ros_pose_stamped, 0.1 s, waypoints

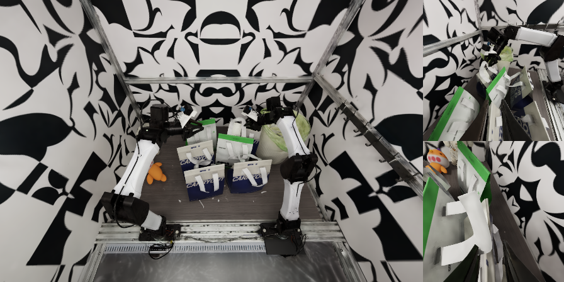R 506 -155 279, 40 65 -65, 91 -34 22, 36. L 360 100 403, 33 -91 -26, -94 -34 -3, 22. Camera -118 61 893, 63 -2 -78, -1 -100 1
right_pose: {position: {x: 0.5058, y: -0.1553, z: 0.2795}, orientation: {x: -0.721, y: -0.554, z: -0.389, w: 0.149}}
right_gripper: {position: 0.0360}
left_pose: {position: {x: 0.3596, y: 0.0995, z: 0.4026}, orientation: {x: 0.644, y: -0.464, z: 0.504, w: 0.341}}
left_gripper: {position: 0.0219}

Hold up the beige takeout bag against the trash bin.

right_pose: {position: {x: 0.5057, y: -0.1553, z: 0.2643}, orientation: {x: -0.722, y: -0.568, z: -0.373, w: 0.132}}
right_gripper: {position: 0.0364}
left_pose: {position: {x: 0.3588, y: 0.0998, z: 0.4019}, orientation: {x: 0.644, y: -0.464, z: 0.502, w: 0.344}}
left_gripper: {position: 0.0220}
